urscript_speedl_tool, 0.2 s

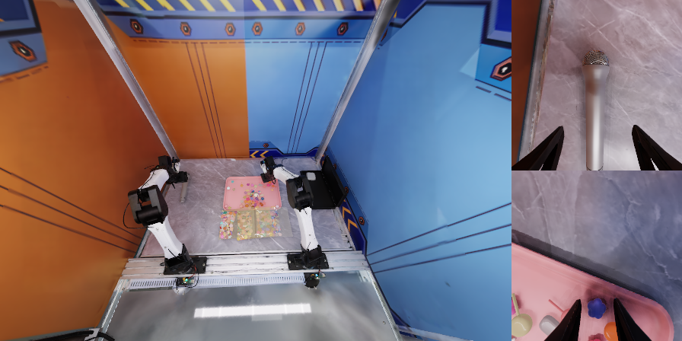R 70 863 658, -19 88 43, 92 0 40, 35. L -495 784 591, -8 88 47, 99 0 16, 72. Camera 892, 0 76 65, 100 0 0

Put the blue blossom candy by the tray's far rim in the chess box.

speedl(in_tool([0.002, 0.004, 0.001, 0.00, 0.00, 0.00]), a=5) # right
rq_move(159) # right
speedl(in_tool([0.024, -0.016, 0.010, 0.01, 0.02, -0.02]), a=5) # left
rq_move(54) # left
